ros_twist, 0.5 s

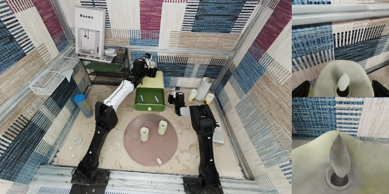R 625 -200 39, 93 6 -35, 6 -100 0, 71. L 639 11 306, 89 -41 -22, -41 -91 1, 86. Camera -99 6 817, 66 3 -75, 7 -100 1

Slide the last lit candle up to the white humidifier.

right_twist: {linear: {x: -0.001, y: 0.000, z: 0.000}, angular: {x: -0.01, y: 0.00, z: 0.00}}
right_gripper: {position: 0.072}
left_twist: {linear: {x: -0.003, y: -0.003, z: 0.002}, angular: {x: 0.00, y: 0.00, z: 0.00}}
left_gripper: {position: 0.087}
